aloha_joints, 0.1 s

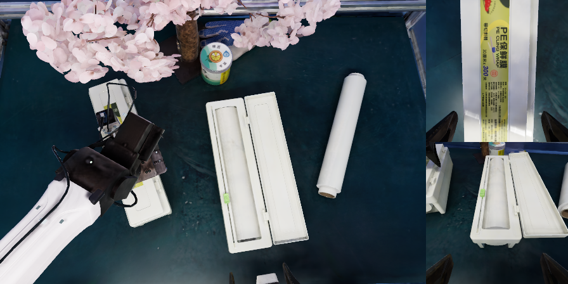R joints 105 86 47 -63 61 103, 91 -82 119, 87 11 -48, 13 -99 1, 96. L joints -30 94 69 -50 -16 -48, 319 173 103, 34 13 -93, 34 -94 -1, 96. Camera 151 3 769, 30 -1 -95, -3 -100 0
[-0.515, 1.636, 1.213, -0.880, -0.287, -0.833, 0.99, 1.831, 1.492, 0.822, -1.094, 1.060, 1.803, 0.99]

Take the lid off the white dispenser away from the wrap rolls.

[-0.515, 1.653, 1.159, -0.817, -0.284, -0.832, 1.00, 1.831, 1.492, 0.822, -1.094, 1.060, 1.803, 1.00]
